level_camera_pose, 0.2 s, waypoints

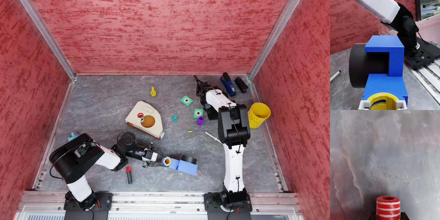R 284 900 510, 49 87 3, 9 -1 -100, 19. L -1 800 232, 96 10 -27, -29 24 -93, 36. Camera 924, -1 85 52, 100 1 0
R571725378549587503509499400019 L500700308596510473471524407036

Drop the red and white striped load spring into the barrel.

R566712375539592507518499402000 L500700308596510473471524407000
